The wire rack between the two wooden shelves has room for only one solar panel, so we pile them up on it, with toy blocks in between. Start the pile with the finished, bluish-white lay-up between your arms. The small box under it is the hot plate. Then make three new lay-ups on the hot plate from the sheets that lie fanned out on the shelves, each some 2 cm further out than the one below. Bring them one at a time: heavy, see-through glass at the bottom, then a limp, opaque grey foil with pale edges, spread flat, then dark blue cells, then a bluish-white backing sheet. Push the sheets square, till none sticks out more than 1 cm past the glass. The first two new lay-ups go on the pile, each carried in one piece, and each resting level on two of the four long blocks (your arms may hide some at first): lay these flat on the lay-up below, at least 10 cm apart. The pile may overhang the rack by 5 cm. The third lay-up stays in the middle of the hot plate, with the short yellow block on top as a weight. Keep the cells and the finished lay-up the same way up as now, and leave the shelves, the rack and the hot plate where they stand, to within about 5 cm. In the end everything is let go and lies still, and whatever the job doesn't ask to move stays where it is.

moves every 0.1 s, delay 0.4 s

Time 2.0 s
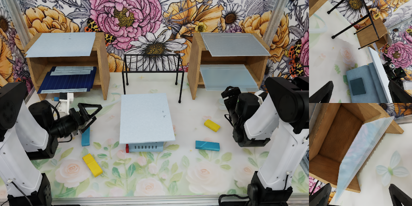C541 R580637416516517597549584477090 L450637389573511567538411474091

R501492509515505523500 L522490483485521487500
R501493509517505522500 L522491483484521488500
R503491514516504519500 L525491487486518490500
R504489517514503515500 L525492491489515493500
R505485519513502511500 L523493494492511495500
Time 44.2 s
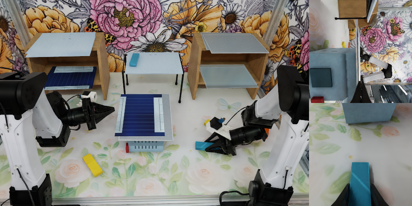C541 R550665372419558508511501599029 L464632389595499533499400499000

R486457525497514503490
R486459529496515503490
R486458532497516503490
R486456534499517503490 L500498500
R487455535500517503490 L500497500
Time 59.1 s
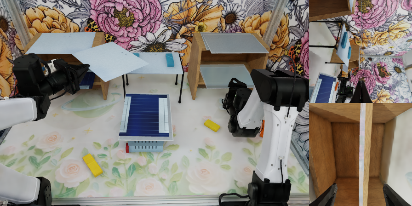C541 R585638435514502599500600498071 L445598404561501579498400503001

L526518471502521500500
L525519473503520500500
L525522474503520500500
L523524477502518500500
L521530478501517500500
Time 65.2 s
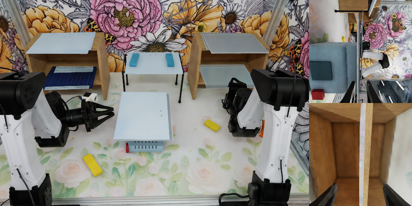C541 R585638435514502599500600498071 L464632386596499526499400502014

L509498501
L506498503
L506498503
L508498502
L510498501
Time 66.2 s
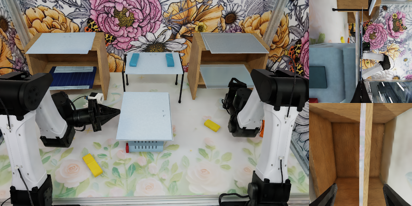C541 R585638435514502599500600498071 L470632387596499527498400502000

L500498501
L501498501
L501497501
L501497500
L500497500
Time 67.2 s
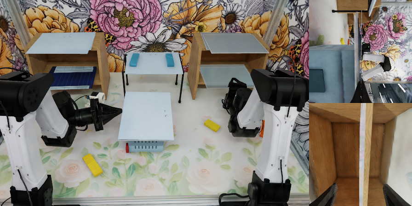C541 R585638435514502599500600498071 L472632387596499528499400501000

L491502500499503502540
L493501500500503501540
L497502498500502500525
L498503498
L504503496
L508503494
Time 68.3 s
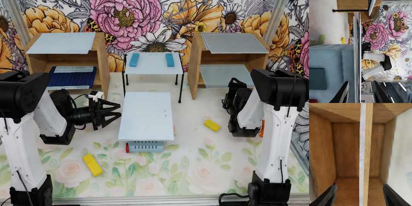C541 R585638435514502599500600498071 L470632387596501527500400501040

L508502494
L508502494
L506501496
L503501497
L501500498
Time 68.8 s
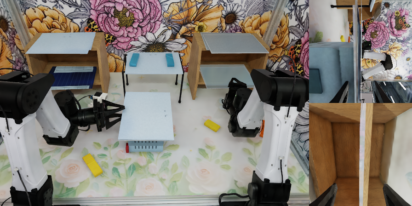C541 R585638435514502599500600498071 L475632386597501525500400501040

hold
L500500497
L500500497
L500500498
hold
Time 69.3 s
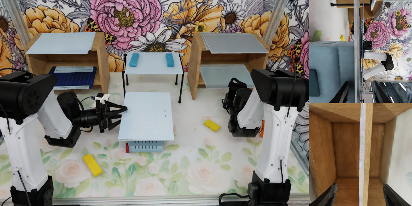C541 R585638435514502599500600498071 L477633385597501526501400502040

hold
hold
hold
hold
L500500500499500500461
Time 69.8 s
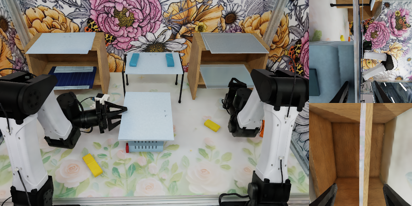C541 R585638435514502599500600498071 L477632385596501526500400501040

L500500500500500500461
L500500500500500500482
L500499501501500500490
L500499501501500500490
L500499501501500500490
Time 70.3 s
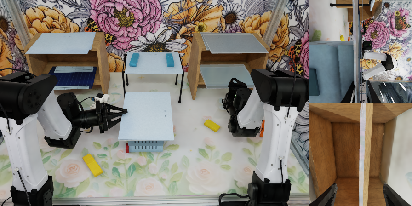C541 R585638435514502599500600498071 L477632384596500526500400501019

L500483501505500499490
L500467502509500498490
L501453502509500498490
L501443503509499498490
L505433506508495497490
L509427511506490496490
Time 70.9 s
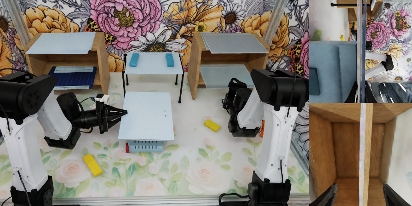C541 R585638435514502599500600498071 L477632384596501527500400502011

L513428519504483494490
L514430527503477493490
L512442537502472493490
L508450544501468493490
L504457550501467493490
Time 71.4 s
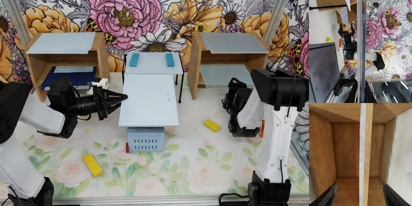C541 R585638435514502599500600498071 L479611383596496529498400493011

L501458551503466492490
L500456551506466492490
L500456550507467491490
L499458548507467491490
L498456546508467490490
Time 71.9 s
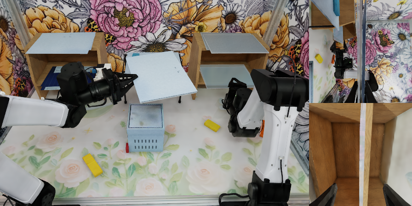C541 R585638435514502599500600498071 L486599393584495554497400497011

L497455544509467489490
L497452543510468488490
L496457542510468489490
L495462542508468490490
L495469541507468491490
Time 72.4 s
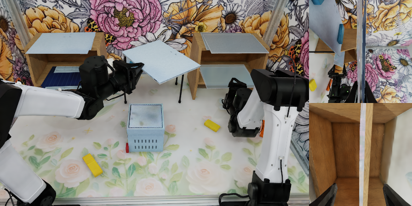C541 R585638435514502599500600498071 L490598408560499580497400500011

L495474540507468492490
L497479537506469493490
L498483535506469493490
L500487528506469494490
L501491522505469495490
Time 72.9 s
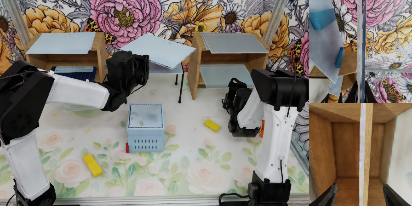C541 R585638435514502599500600498071 L493599423529500596498400501011

L502499513505471495490
L502503506504474496490
L500504503504477496490
L496495502505484495490
L494492502506488495490
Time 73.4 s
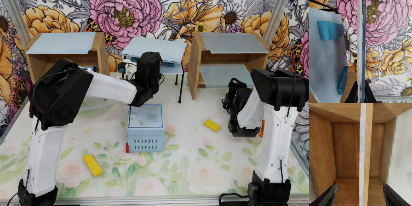C541 R585638435514502599500600498071 L497606434495502600500400502011

L494490502506492494490
L496492503506494495490
L498495504505495495490
L499497504505496496490
L499499504504496497490
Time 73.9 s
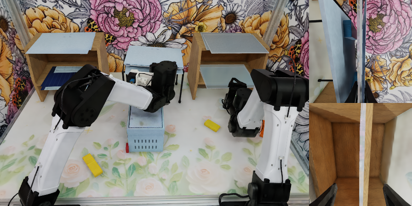C541 R585638435514502599500600498071 L499614434476503597502400504011

L500500504503497497490
L500502503503497498490
L500504503502497499490
L500503504502497499490
L500502504
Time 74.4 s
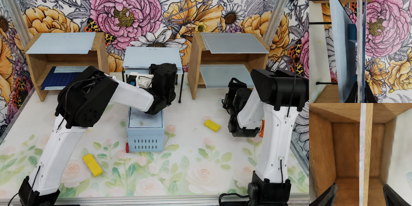C541 R585638435514502599500600498071 L498615434473501596500400501011

L500501504
L500501504
L499501504
L499501503
hold
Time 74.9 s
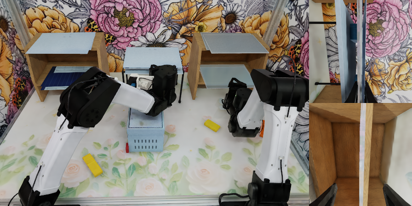C541 R585638435514502599500600498071 L499616434472500596498400499011

hold
hold
hold
L500501500500500500532
L499502500500500500532
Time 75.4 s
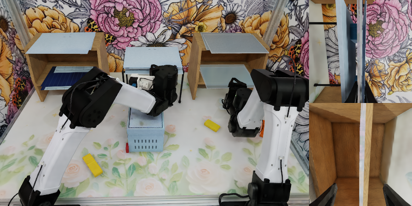C541 R585638435514502599500600498071 L499616435470499595498400499011

L499503500500500500525
L500511500497501503500
L501512500496501504500
L501512500496501504500
L501513492496497504500
L502514483495494504500
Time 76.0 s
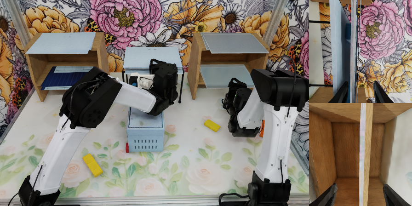C541 R585638435514502599500600498071 L499614435469497595495400495042

L501514477495491503500
L503513473495490503500
L498511466494493504500
L491508461493495506500
L477503461488497512505
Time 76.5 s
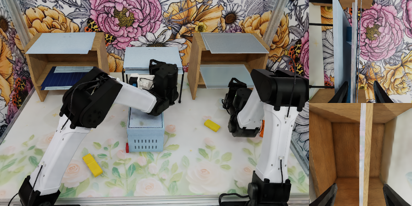C541 R585638435514502599500600498071 L498614433466498594495400496042

L467486462486498514505
L471476474490499510500
L469479475488500511500
L466493475483501516500
L460506470478502522508
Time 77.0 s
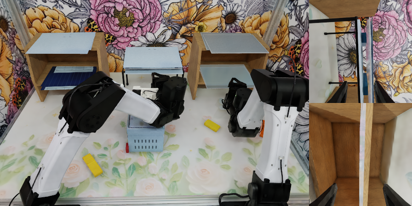C541 R585638435514502599500600498071 L498621420461504592504400506046

L458506467477503523508
L468506475482503517500
L468510473482503517505
L467516470481504518500
L470515473483503516500
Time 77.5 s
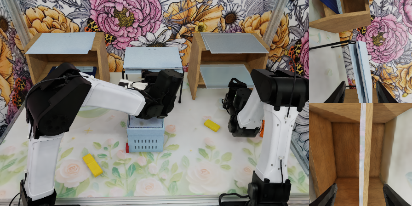C541 R585638435514502599500600498071 L488613411460512591518404521052

L469514471483503516500
L467515469482503516500
L470516471484503514500
L469519468482503515509
L470522466481503515509
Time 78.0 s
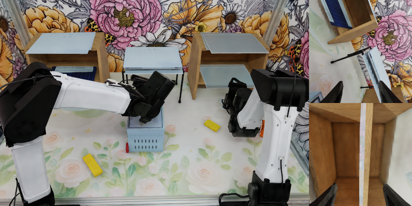C541 R585638435514502599500600498071 L478615402460523589535414538059

L472521469483503514505
L469524466482503514500
L468525465481504514500
L471523467483504513500
L471524465482504513509
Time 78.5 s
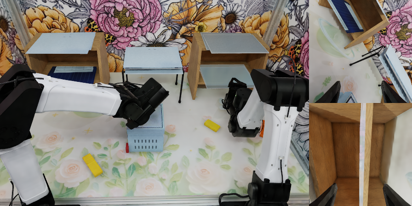C541 R585638435514502599500600498071 L470621394459533585547428551067

L471526464481504513509
L471525465482503512505
L470526463481504513505
L470526462481504513505
L472525463482504512500
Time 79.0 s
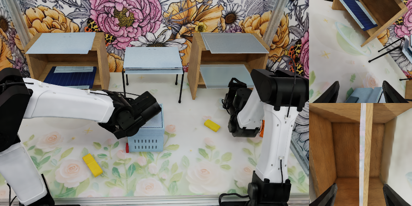C541 R585638435514502599500600498071 L464628385459543580557443560071

L472525461481504512505
L472526460480505512505
L472524461481505511500
L471528460480506512505
L470534457478507514500
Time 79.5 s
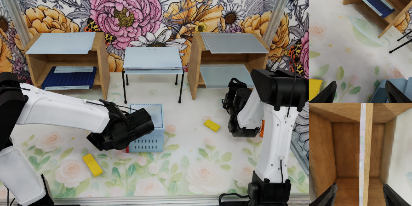C541 R585638435514502599500600498071 L458640374458555572567465566081

L473531461480506513500
L478520471485504510500
L481519479489503508500
L482520484492502508500
L483522485493502508500
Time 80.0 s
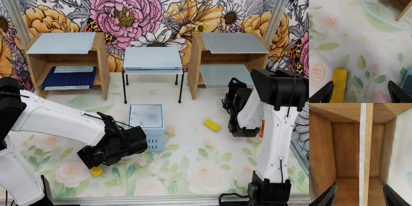C541 R585638435514502599500600498071 L453650362458565563573482566089

L485520488494502507500
L487516490495502506500
L487513491496501506500
L488511492496501506500
L487511492497501506500
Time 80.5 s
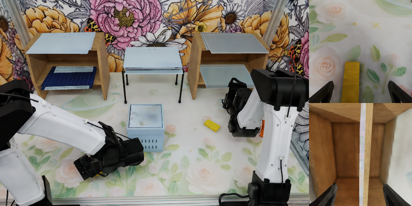C541 R585638435514502599500600498071 L451658357458570558575491565089

L486510493497501506500
L486507493497501506500
L486506493497501506500
L486505493497501506500
L485504492497501507500
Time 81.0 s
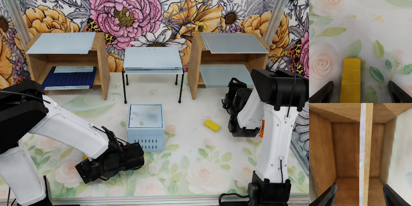C541 R585638435514502599500600498071 L451663356458571557576492565089

L484503492497501507500
L484503492497500507500
L484503492497500506500
L484503492497500506500
L485503492497500506500
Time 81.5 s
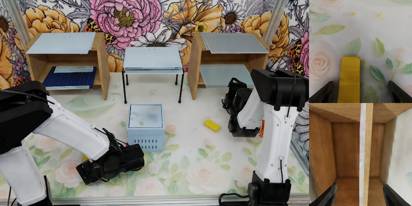C541 R585638435514502599500600498071 L452664356459571558576492564089

L488503493497500505500
L492502494497499503500
L494502495497499502500
L495501496497499502500
L496501497
L498501498
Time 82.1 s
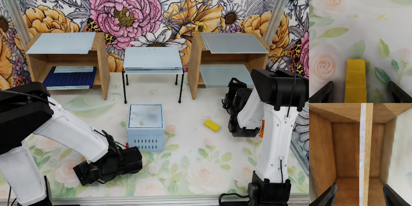C541 R585638435514502599500600498071 L449665355457569558577495563089

hold
hold
hold
hold
R500500500500500500460 L501500500500500499460
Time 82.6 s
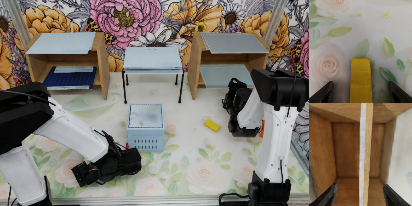C541 R585638435514502599500600498071 L448665354455570556577498564089

R500500501500500500460 L500500500500499499460
R500500501500500500460 L501500500501500499460
R500500501500500500469 L501500500501500499465
R500500501500500500478 L502500501501500499474
L502500502501500499487
L502500501501500499487
